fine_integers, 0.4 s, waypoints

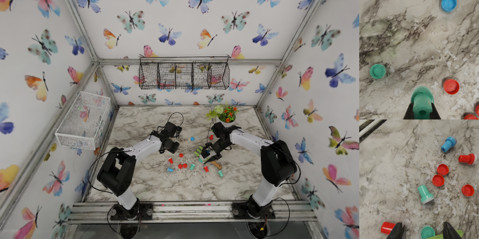R 238 -69 98, -27 63 -73, 83 54 16, 42. L 327 101 84, 36 -24 -90, -57 -82 -1, 16. Camera -128 75 887, 64 -1 -77, -1 -100 1
23763,-6893,9803,-11215,-22285,-6348,4177,32684,10130,8430,28078,-8817,6506,1636

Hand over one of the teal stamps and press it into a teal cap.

24276,-4063,7307,-8728,-26140,-2397,4198,41547,7716,8179,27247,-10627,6259,0
